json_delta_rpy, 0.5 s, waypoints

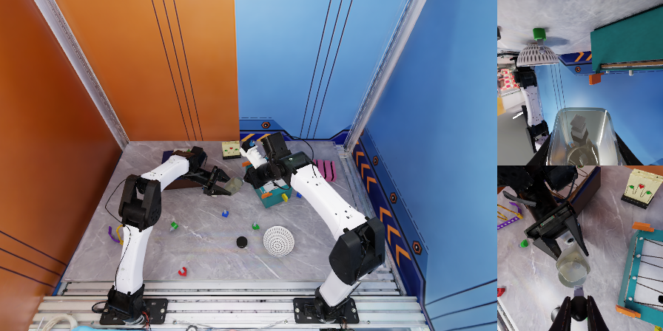R 362 -60 238, 37 55 -75, 68 -71 -19, 15. L 391 12 135, -28 -93 -26, 95 -31 9, 45. Camera -134 -58 879, 65 0 -76, 0 -100 0

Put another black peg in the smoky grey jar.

{"right": {"position": {"x": 6.4, "y": 12.1, "z": -0.2}, "rotation": {"roll": 2.9, "pitch": -2.4, "yaw": 0.9}, "grip": 0.00}, "left": {"position": {"x": 0.0, "y": 0.0, "z": 0.1}, "rotation": {"roll": 0.0, "pitch": 0.1, "yaw": 0.0}, "grip": 0.37}}
